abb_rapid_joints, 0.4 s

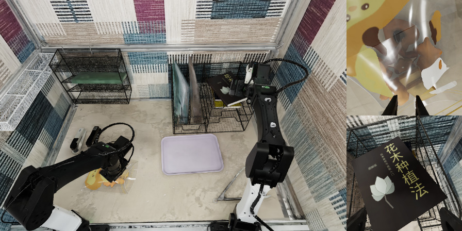R joints -10 108 111 -42 -7 4, 529 -384 296, 77 -3 -63, -13 -98 -12, 91. L joints -31 87 53 -53 -11 -85, 232 200 65, 12 13 -98, 80 -60 2, 21. Camera -123 -68 909, 63 0 -77, -2 -100 -2
T_ROB_R: MoveAbsJ [-10.4,107.8,111.2,-41.7,-7.4,3.6], vmax, fine, tool0;
T_ROB_R: g_MoveTo 90.8;
T_ROB_L: MoveAbsJ [-31.1,86.8,52.8,-53.3,-10.8,-84.5], vmax, fine, tool0;
T_ROB_L: g_MoveTo 21.1;

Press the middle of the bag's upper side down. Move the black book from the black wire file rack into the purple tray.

T_ROB_R: MoveAbsJ [-10.8,113.4,117.5,-43.3,-7.2,6.0], vmax, fine, tool0;
T_ROB_R: g_MoveTo 90.4;
T_ROB_L: MoveAbsJ [-31.2,88.7,51.6,-51.9,-10.2,-84.7], vmax, fine, tool0;
T_ROB_L: g_MoveTo 20.6;
